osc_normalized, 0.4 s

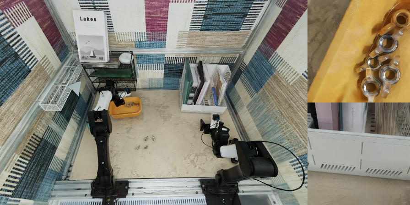R 368 -316 98, 97 -2 -26, -1 -100 4, 89. L 568 294 62, 35 -30 -88, -84 -53 -15, 23. Camera -104 64 904, 62 -1 -79, -2 -100 0

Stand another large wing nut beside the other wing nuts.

[0.000, 0.000, 0.000, 0.000, 0.000, 0.000, -1.00, -0.004, 0.001, -0.058, -0.004, 0.031, -0.003, 0.46]
